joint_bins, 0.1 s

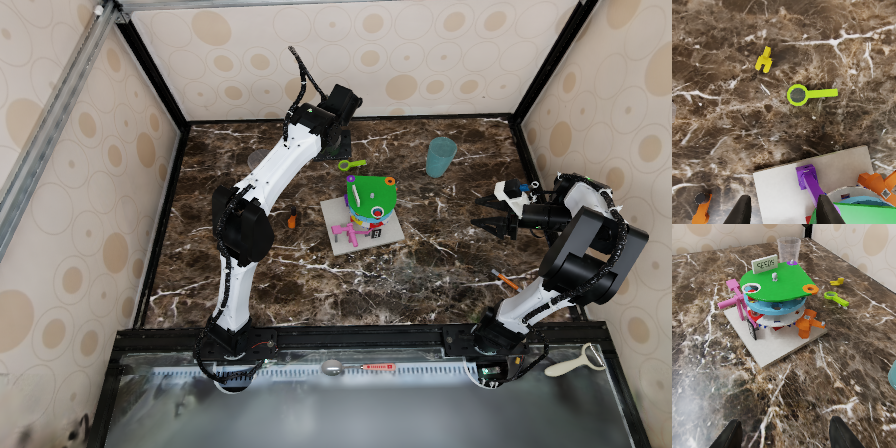R joints -32 95 62 -80 -66 -116, 272 -294 177, 35 86 -37, 93 -37 1, 55. L joints -32 123 123 -65 -13 -31, 447 58 201, 48 -4 -88, 0 -100 5, 40. Camera -150 43 923, 47 1 -88, -2 -100 -2

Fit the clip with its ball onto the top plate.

128 128 128 128 128 128 153 133 131 130 136 131 139 111
